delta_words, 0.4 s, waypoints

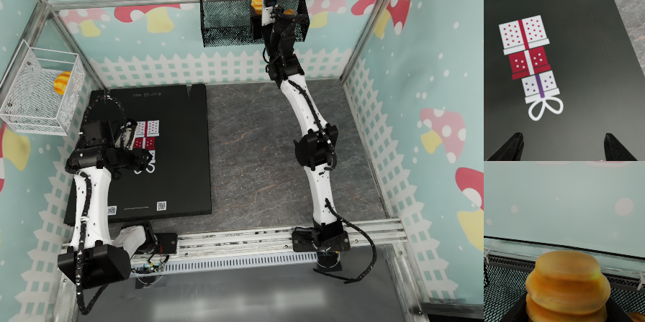R 70 513 816, -26 -21 94, 96 -12 24, 57. L -332 766 411, 12 85 52, 98 -1 -21, 72. Camera 965, 1 89 46, 100 -1 0

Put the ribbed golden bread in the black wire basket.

R left 1 up 1 tipaway 0 close 3 L right 0 tipaway 0
